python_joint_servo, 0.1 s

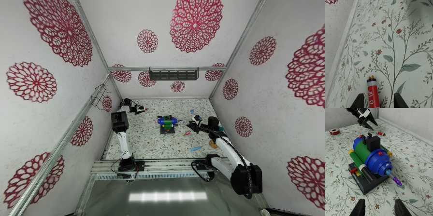R joints 2 56 32 -11 -49 -25, 268 -168 191, 53 77 -36, 82 -57 0, 35. L joints 10 133 98 -28 54 96, 527 260 72, 40 -76 -51, -84 -8 -54, 36. Camera -137 65 878, 65 -1 -76, -2 -100 0
right.servo_j([0.030, 0.975, 0.561, -0.185, -0.854, -0.439])
right.gripper.move(0.035)
left.servo_j([0.183, 2.318, 1.704, -0.485, 0.948, 1.675])
left.gripper.move(0.036)

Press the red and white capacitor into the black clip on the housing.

left.servo_j([0.207, 2.496, 2.081, -0.928, 0.822, 1.506])
